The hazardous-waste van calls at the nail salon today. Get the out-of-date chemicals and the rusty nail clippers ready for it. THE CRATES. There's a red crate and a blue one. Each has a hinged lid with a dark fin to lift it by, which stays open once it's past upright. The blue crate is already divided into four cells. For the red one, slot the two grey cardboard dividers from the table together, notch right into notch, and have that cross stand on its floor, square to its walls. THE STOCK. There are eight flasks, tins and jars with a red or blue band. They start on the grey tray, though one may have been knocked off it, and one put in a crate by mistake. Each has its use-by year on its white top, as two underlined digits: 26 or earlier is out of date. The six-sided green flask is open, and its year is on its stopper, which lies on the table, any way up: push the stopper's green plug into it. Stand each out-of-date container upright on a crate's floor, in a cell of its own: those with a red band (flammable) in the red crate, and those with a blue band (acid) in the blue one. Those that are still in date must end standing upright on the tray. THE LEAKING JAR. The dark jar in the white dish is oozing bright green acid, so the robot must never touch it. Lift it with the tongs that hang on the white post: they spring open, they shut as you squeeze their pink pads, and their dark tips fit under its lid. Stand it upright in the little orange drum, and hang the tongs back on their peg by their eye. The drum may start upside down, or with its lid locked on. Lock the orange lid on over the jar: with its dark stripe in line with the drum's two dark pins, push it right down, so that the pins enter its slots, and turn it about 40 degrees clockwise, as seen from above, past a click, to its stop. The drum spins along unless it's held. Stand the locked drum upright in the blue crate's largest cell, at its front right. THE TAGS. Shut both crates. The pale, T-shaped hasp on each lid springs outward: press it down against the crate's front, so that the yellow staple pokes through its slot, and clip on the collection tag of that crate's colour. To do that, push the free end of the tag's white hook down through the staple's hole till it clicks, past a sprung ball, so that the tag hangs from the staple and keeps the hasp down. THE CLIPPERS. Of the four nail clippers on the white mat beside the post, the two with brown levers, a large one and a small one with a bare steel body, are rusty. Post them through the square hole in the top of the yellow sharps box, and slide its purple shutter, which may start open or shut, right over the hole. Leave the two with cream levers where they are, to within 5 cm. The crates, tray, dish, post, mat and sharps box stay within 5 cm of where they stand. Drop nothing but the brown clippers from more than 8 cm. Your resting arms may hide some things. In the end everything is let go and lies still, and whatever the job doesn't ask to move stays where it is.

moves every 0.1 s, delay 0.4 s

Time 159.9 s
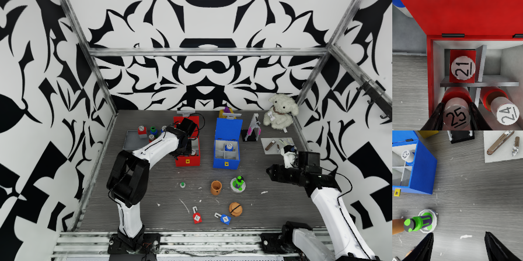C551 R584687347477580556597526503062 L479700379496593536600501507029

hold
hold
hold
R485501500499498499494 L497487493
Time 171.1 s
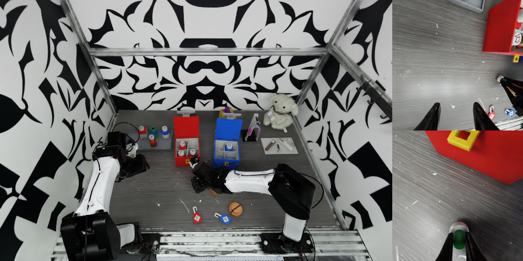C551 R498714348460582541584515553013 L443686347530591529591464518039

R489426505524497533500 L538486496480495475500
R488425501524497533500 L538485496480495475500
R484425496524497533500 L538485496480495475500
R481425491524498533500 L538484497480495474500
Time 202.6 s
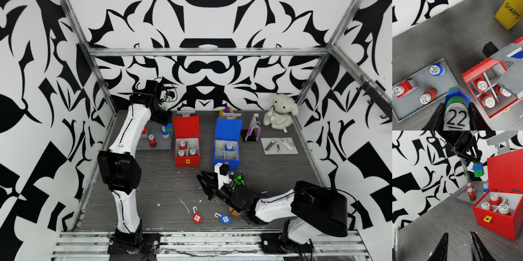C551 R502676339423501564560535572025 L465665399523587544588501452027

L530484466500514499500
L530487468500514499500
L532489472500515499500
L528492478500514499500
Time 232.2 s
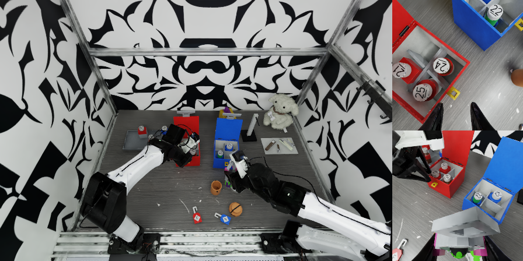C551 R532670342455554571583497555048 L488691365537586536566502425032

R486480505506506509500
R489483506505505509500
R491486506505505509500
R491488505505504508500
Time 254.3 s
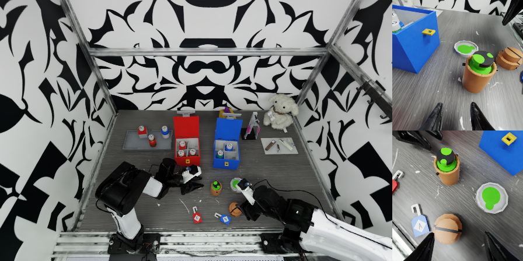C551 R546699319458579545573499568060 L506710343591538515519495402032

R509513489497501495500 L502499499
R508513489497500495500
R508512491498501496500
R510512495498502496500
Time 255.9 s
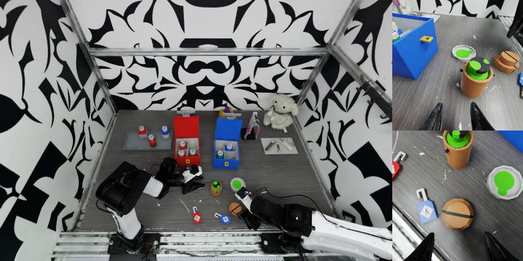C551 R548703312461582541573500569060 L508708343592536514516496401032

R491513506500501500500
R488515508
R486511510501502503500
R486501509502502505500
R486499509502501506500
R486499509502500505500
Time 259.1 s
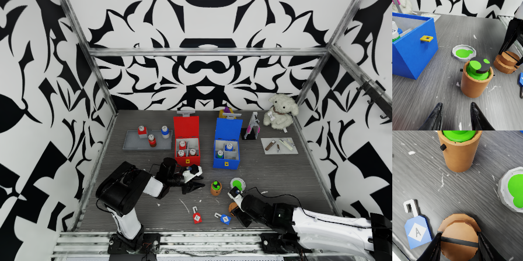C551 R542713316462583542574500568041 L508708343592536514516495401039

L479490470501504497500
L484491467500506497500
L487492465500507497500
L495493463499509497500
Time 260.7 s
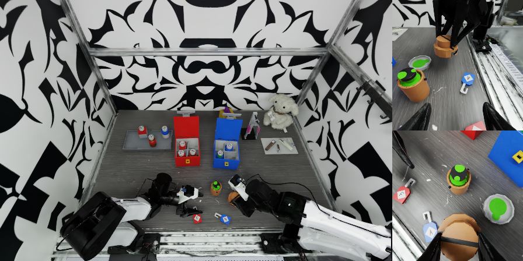C551 R539694322456580541568500573041 L506701314596529495495497400063

R478487507500467501490 L505492535507493493500
R479489506500467500490 L506490539507493493500
R480490505499467500490 L505492537506494494500
R481491504499468500490 L503498533504495496500
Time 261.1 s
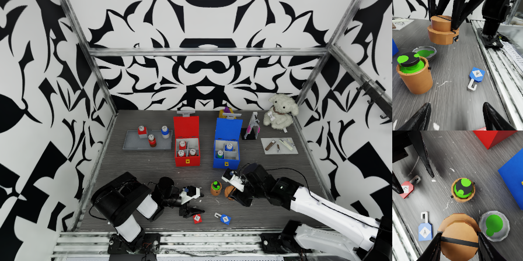C551 R535691328452583528549499587041 L508708318596529501504493400063

R483491503498468500490 L503500531503496497500
R484492502497469500490 L503501531503497497500
R486503501497471500490 L503504522502501497500
R489514497496474500490 L502506511502505497500
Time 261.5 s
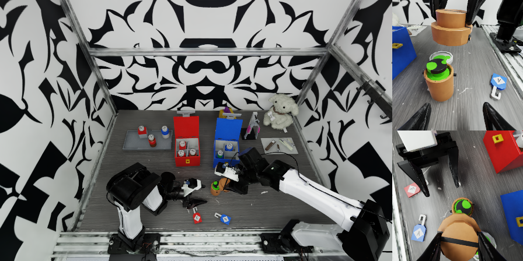C551 R528686335446583515523498597041 L510708329596525509510497400063

R494518492495480499490 L501504501501506497500
R498518489495487499490 L500502496502507497500
R499514490496493501490 L500499494503506498500
R499514490496496501490 L499499494503506498500
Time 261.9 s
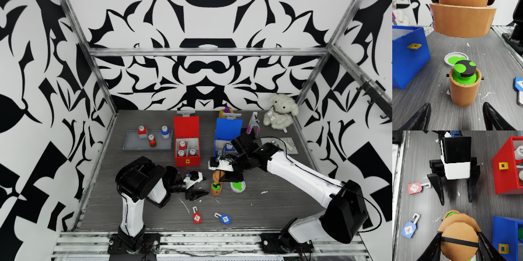C551 R522683341444583501496496600041 L512710339596523512513499401063

R500516490495497501490 L499499495503505498500
R500519490495498500490 L499500495502505498500
R500519491495498500490 L498501495502505498500
R500520491495498500490 L498500495502505498500
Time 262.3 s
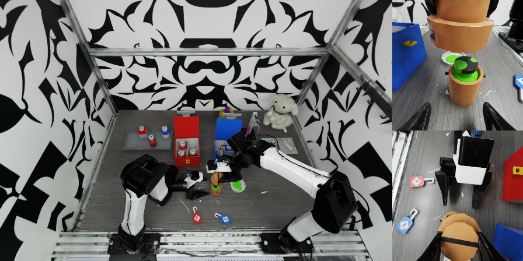C551 R521687341446584494484496599041 L513712339597522507508498400063

R500519492495498500490 L498500496502504498500
R500517491495499500490 L498499497502503498500
R500513491495499500490 L498499498502502499500
R500512491494499500490 L497498498502502499500
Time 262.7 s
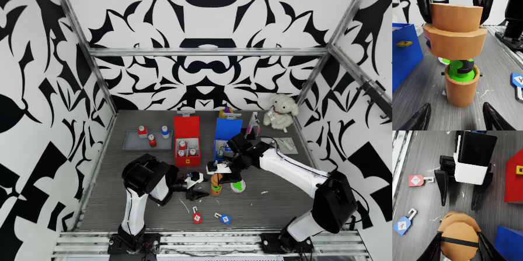C551 R521689341446584494483496598041 L514713338597522504505498400063

R501511491494499500490 L497498498
R501511490494499500490 L497498498
R501509491495499500490 L498498499
R501505494497499500490 L498498499
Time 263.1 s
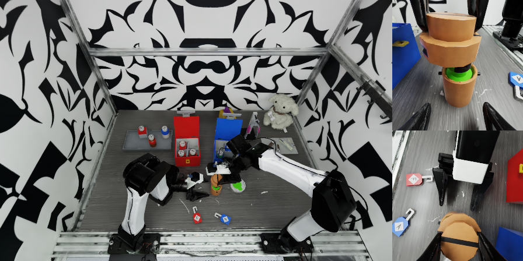C551 R520691341445584494483495598041 L514713337598522502503498400063

R499501497 L499499499
hold
hold
hold
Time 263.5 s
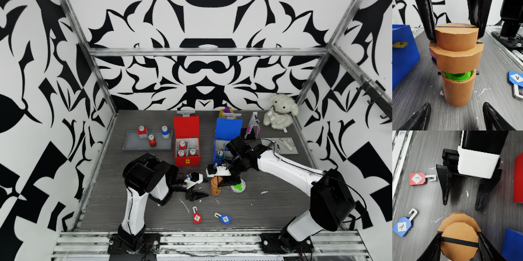C551 R521694339446583491482499598041 L513713337598521501502499400063

R501504499500499500490
R501507499500498501490
R501509499500496501490
R500509501500496501490
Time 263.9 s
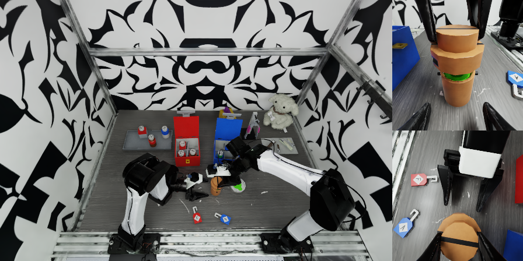C551 R521694339445583490482500598041 L513712337598521501501500400063

R499507502501496502490
R500504502501497502490
hold
R500499502
R500499502
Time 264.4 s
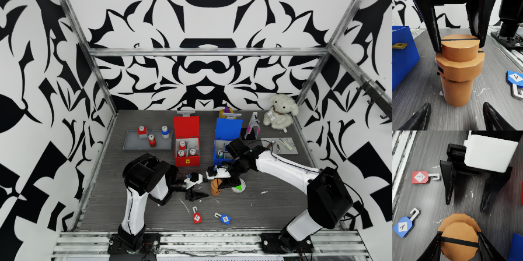C551 R521697338445583487479501598041 L513712337598521501501500400063

R500499502
hold
hold
hold
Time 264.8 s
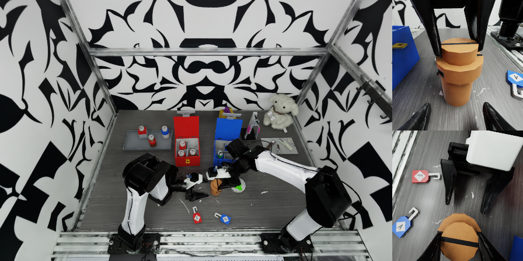C551 R521697338445582486477501597041 L513713337598521501501500400063

hold
R499499501501504500490
R499498502501508500490
R499498501500508500490
R500496501501506500490
R500494502502504499490
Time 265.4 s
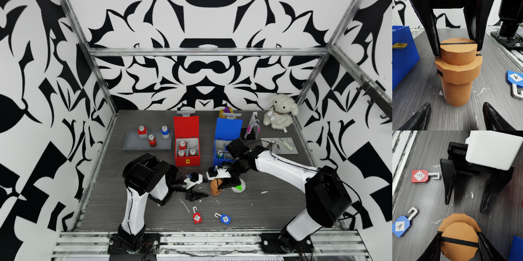C551 R521697338444582486476500597041 L513713337598521501501500400063

R501494501502503499490
R501494501502503499490
R501494501503503499490
R501495501503502499490
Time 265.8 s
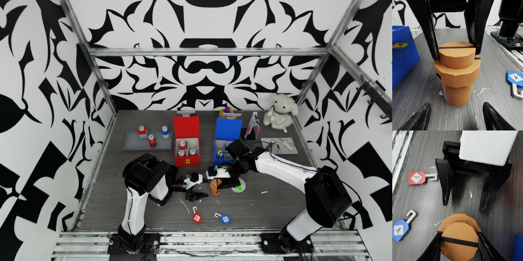C551 R520699338444582488481502598041 L513713337598521501501500400063

R501497500
hold
R500502499
R500502499
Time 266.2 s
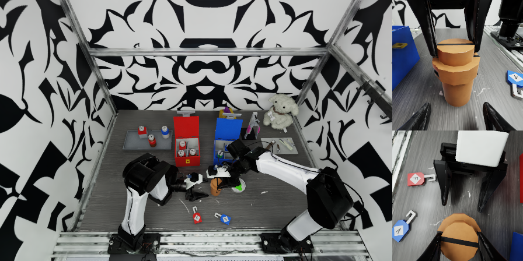C551 R521697339443582490483500599041 L513713337598521501501500400063

hold
hold
hold
hold
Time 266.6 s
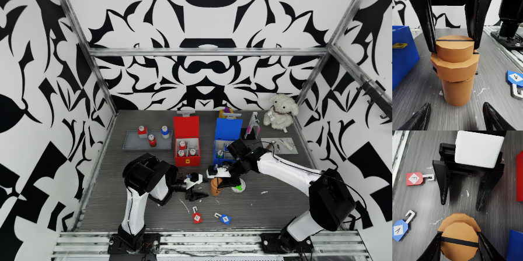C551 R521697339444582492484499599041 L513713337598521501501500400063

R499500498
R498500497
R498500497
hold
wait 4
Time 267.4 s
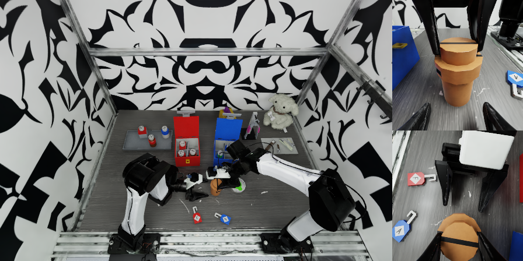C551 R520697338444583491483500599041 L513713337598521501501500400063

R501499500501499501490
R501502500
R501505500
R500507501
R499508501
R500509501
R501511500
R500509501
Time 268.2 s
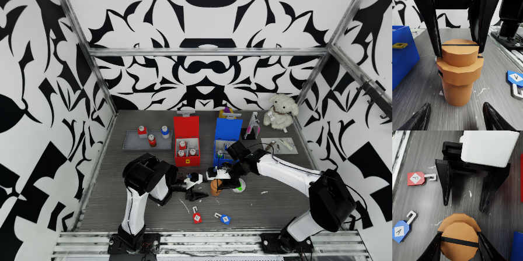C551 R521698338444582491484499599041 L513713337598521501501500400063

R500507501
R500506501
R500506500
R500506500
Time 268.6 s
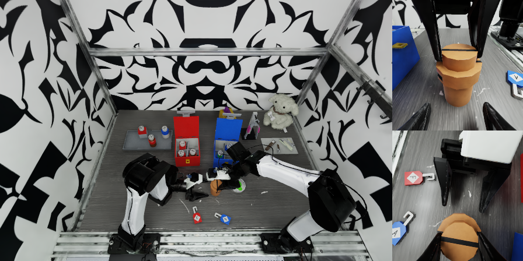C551 R521700338443582492484498599041 L513713337598521501501500400063

R501506500
R501505500
R500504500
R500502499
hold
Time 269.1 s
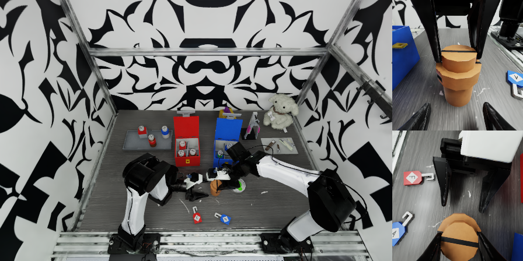C551 R520700338443582493484497599041 L513713337598521501501500400063

hold
hold
R499500499 L508501500
L515503499
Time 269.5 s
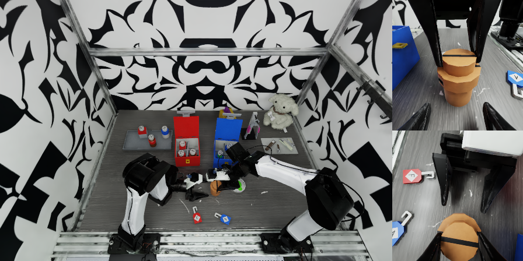C551 R521701338444582492483498599041 L513713337598521501501500400063

R499501499 L519504500
R500501500 L520505499
L515506501
R500502500 L512505502
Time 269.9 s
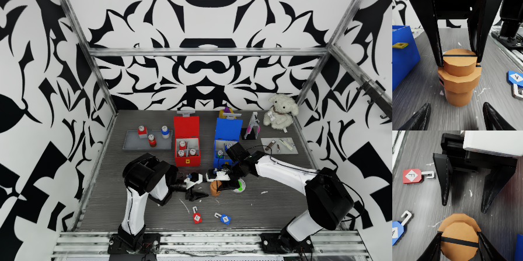C551 R521701338444582492483498598041 L513713337598521502502500400063

R499502499 L512505502
R500503499 L513505501
R500502500 L513506500
R500502500 L512506500
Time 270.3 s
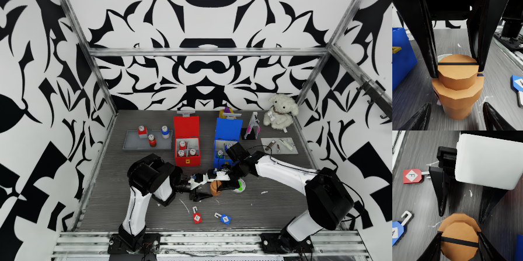C551 R520701338444582492483498598041 L518713337598521502502501400063

L510505499
L508505499
R500502500 L506504499
L505504500
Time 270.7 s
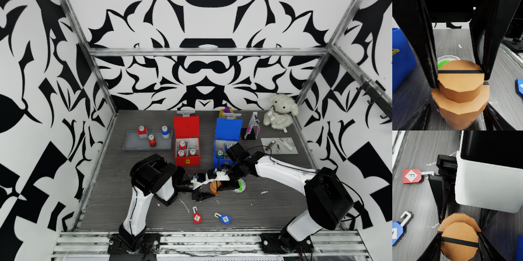C551 R520702338443582491482498598041 L521713337598521502502501400063

L504504500
R501502500 L504504499499501499492
R501502500 L504504499499501500492
R501502500 L504504498499501500484
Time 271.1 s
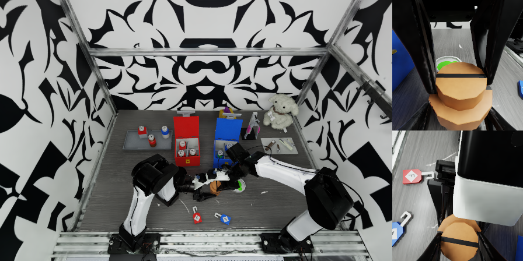C551 R520702338443582491482498598041 L522714337598521503502501400063

R501502500 L503500499500500499484
R502502499 L501500501500500500484
R502502499 L500500502500499500485
R502502499 L500500502500499500492
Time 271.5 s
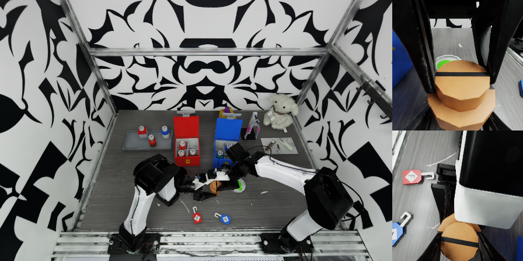C551 R520702338443582491482498598041 L523715337598521502502500400053

R502502499 L500500502500499500492
R502502499 L500500502500499500492
R502502499
R501502499
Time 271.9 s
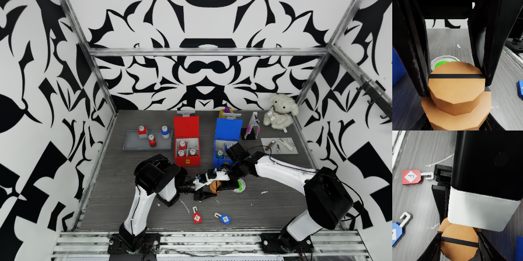C551 R520702338443582491482498598041 L523715336598520501501500400047

R501502499
R501502499
R502502499
R502502499
R502502499
R502502499
R502501500
R501501499
R501502499
R501502499
R502501500
R502501500500506499490
R502501500500512499490
R501501501500518499490
R501501501499521498490
R500501502499523498490
R500501503499524498490
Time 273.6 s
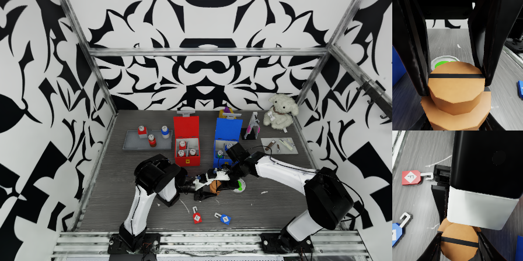C551 R520702338442581493485498599041 L523715336598520501501500400047

R500501502499523498490
R500501502499523498490
R500501502500523499490
R501501502500523499490
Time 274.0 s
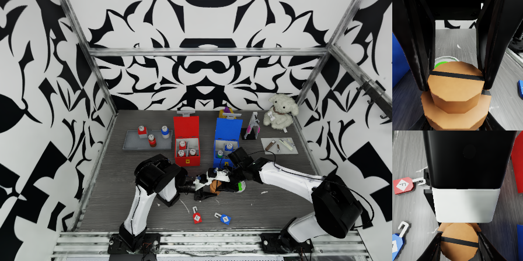C551 R521702338441581503503498600041 L523715336598520501501501400047

R501501502500523499490
R500500502500523499490
R500500503500523499490
R501500503500524500490
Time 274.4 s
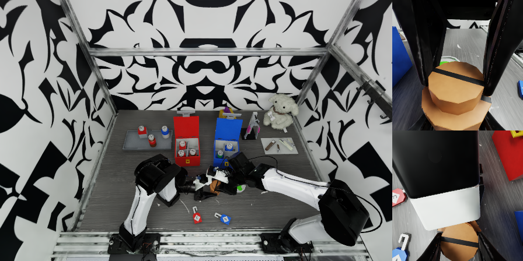C551 R521702338444581515524499597041 L523715336598520501501501400047

R501500503500524500490
R501500502500524500490
R501500502499519500490
R502500503498516502490
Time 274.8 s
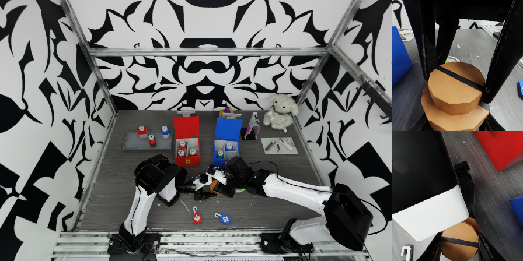C551 R521702338449582526544499590041 L523715337598520501501500400047

R502500503498512502490
R502500503498511502490
R502500503499510502490
R502500503499509502490
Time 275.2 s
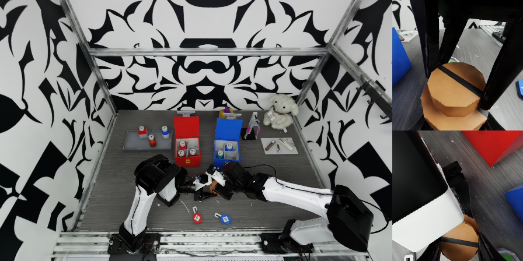C551 R521702338454582534554496584041 L523715336598520500500501400047

R502500503499509501490
R501500503499509501490
R501500503499508501490
R501500503499508501490
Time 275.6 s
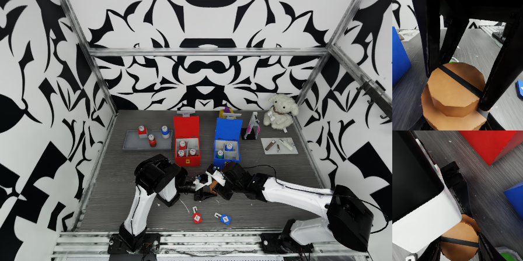C551 R521702338454582534556497582041 L523715336598520500500500400047

R502500503499508501490
R502500503499508501490
R501500503499508501490
R501500503499508501490 L500500501500500500517
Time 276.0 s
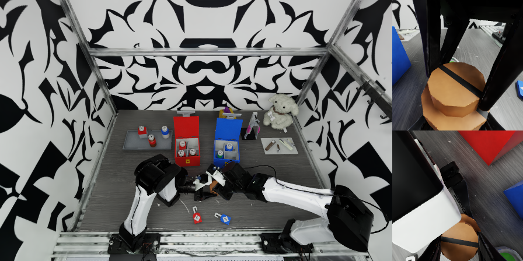C551 R521702338454582535557497582041 L523715336598520500500500400047

R502500503499508501490 L500500501500500500517
R501500502500506501490 L500500498502502500512
L501499491504506499500
L501499490504507499500
L500498490504507499500
L485496490503507499500
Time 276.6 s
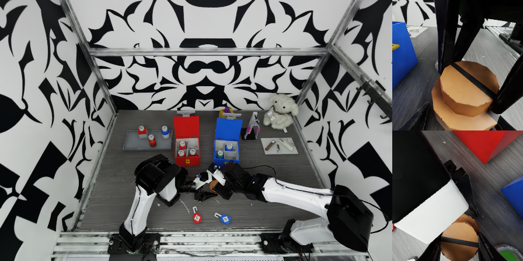C551 R521702339456582537562498578041 L523715339598521506507497400063

L471493490502506499500
L458491490501505500500
L469489489501505499500
R502485502500496499490 L486491486501507498500
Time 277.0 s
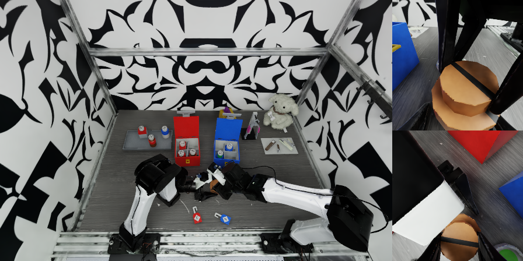C551 R521702339456581538564499577041 L523715339598521506506499400063

R504471505500495499490 L498496484500508499500
R505458507500494499490 L500499483499508499500
R507448516501490502490 L500499485498507500500
R505438526504486506490 L500499486498506499500
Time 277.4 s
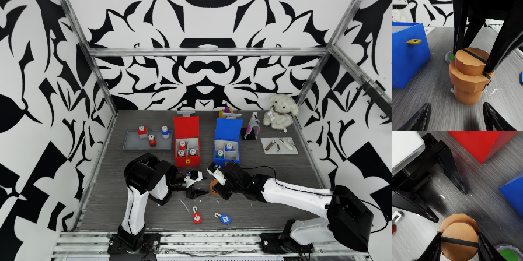C551 R521702339456581538564498577041 L512713341597521509509501400063

R504433532506483508490 L500499488498505500500
R502433531507480508490 L500498492499503499500
R501436528506477508490 L501497496
R502442526505477507490 L501498498
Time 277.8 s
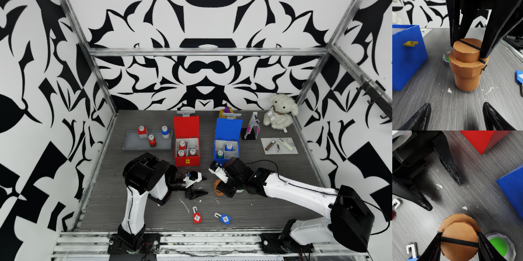C551 R526699340461587531560499580041 L512713340598521506506501400063

R504445525504477506490 L500498500
R506444523504476506490 L500498501
R506442523505476507490 L500498502
R508444523505476507490 L500498502
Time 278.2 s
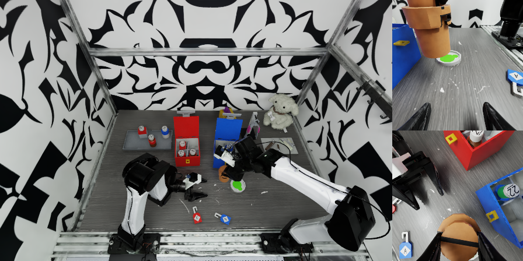C551 R530685350455586526549499587041 L512713337598521502502499400063

R510447522504475507490 L500499502
R509453518503477506490
R510475517503477506490
R510494513502477506490
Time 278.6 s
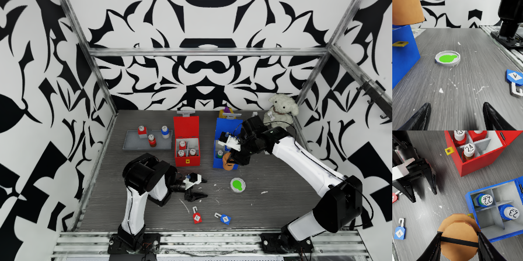C551 R534673360451586517534501594041 L512713337598520502502499400063

R509504511502479506490
R505505512503483507490
R501499511506487508490
R498492510507490509490
